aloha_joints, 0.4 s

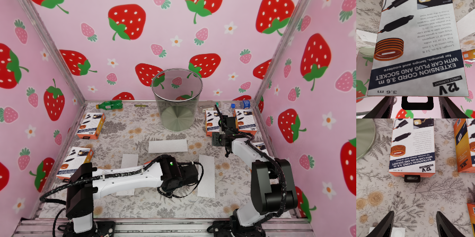R joints 5 91 54 -18 4 6, 393 -279 99, 58 -2 -81, -4 -100 -1, 61. L joints -72 109 90 -80 -50 79, 223 30 177, 70 32 -64, -42 91 0, 65. Camera -116 -57 885, 63 0 -77, -1 -100 0
[-1.263, 1.901, 1.579, -1.394, -0.868, 1.387, 0.68, 0.091, 1.586, 0.946, -0.319, 0.077, 0.113, 0.65]

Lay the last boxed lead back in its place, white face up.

[-1.263, 1.898, 1.579, -1.394, -0.867, 1.387, 0.27, 0.091, 1.586, 0.946, -0.319, 0.077, 0.113, 0.65]
